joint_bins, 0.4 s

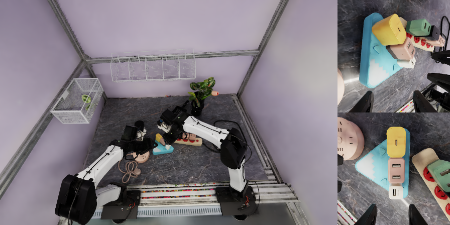R joints 48 114 98 -60 -10 4, 275 40 120, 4 30 -95, 69 -70 -19, 43. L joints -16 70 39 -29 32 -34, 244 137 109, 26 -63 -73, 6 -74 67, 50. Camera -111 26 876, 62 1 -78, -3 -100 -3

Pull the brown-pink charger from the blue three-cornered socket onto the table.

128 128 128 128 128 128 120 126 141 124 153 148 111 138
